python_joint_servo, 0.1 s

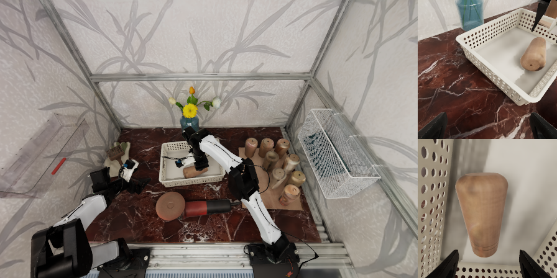R joints 37 140 134 -76 0 -73, 401 3 97, 11 10 -99, 93 35 14, 71. L joints 17 75 30 1 46 33, 328 274 127, 68 -55 -48, -62 -78 1, 95. Camera -91 -45 878, 64 -1 -76, -4 -100 -1
right.servo_j([0.652, 2.445, 2.346, -1.334, -0.008, -1.275])
right.gripper.move(0.071)
left.servo_j([0.292, 1.309, 0.531, 0.017, 0.798, 0.580])
left.gripper.move(0.095)

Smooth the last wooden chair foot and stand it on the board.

right.servo_j([0.641, 2.463, 2.260, -1.261, -0.036, -1.309])
right.gripper.move(0.068)
